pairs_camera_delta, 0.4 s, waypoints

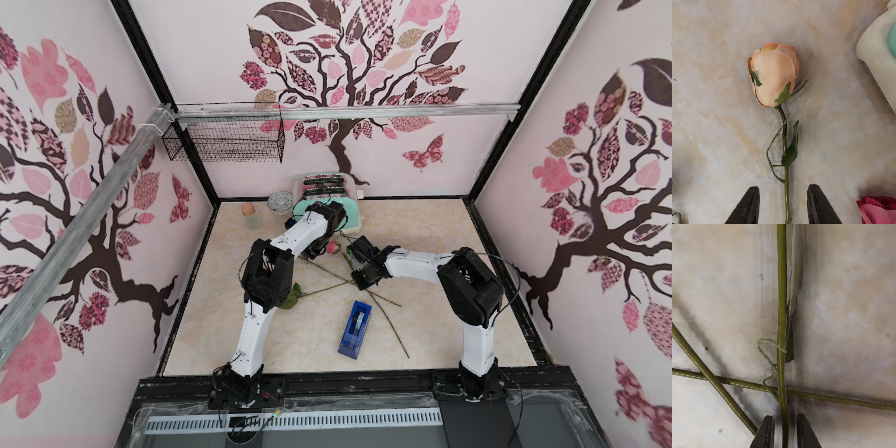R 92 198 956, -17 40 90, 85 -40 34, 16. L -99 96 958, -36 43 83, 52 -65 56, 28. Camera 884, 0 -64 -77

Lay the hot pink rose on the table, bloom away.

R: position x=-1 y=+7 z=+9 rotation rx=+0.3 ry=+0.0 rz=+0.3 grip=+1 | L: position x=+0 y=+0 z=+0 grip=-1
